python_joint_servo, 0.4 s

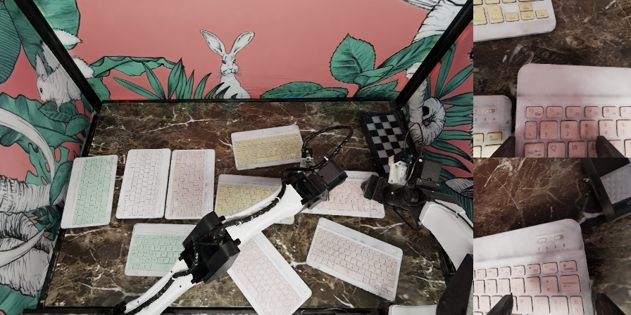R joints -15 90 50 -22 -14 6, 356 -362 74, 50 10 -86, -25 -93 -25, 66. L joints -54 149 134 -48 -16 -50, 376 -174 51, 46 -22 -86, -7 -98 21, 66. Camera 38 31 865, 48 2 -88, 0 -100 -2
right.servo_j([-0.261, 1.571, 0.876, -0.391, -0.243, 0.099])
right.gripper.move(0.066)
left.servo_j([-0.951, 2.605, 2.347, -0.832, -0.276, -0.875])
left.gripper.move(0.066)

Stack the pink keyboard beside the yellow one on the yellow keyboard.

right.servo_j([-0.101, 1.552, 0.928, -0.459, -0.328, 0.169])
left.servo_j([-0.949, 2.376, 2.069, -0.668, -0.234, -0.919])
